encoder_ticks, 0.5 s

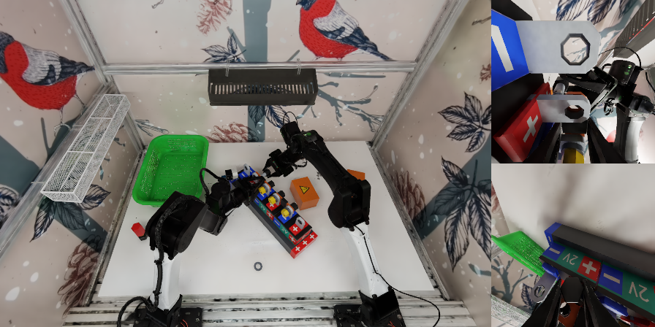R joints 22 144 143 -70 -31 72, 481 -24 118, 7 58 -81, -70 -56 -46, 26. L joints -26 117 48 69 27 -89, 421 9 139, 60 -80 -2, 1 -2 100, 32. Camera -111 72 887, 64 -1 -77, -2 -100 0
2300,3684,3680,1253,1691,2863,26,1750,3378,2591,2833,2350,1036,32

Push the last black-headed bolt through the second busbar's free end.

2304,3661,3694,1244,1706,2869,0,1750,3378,2591,2833,2350,1036,22
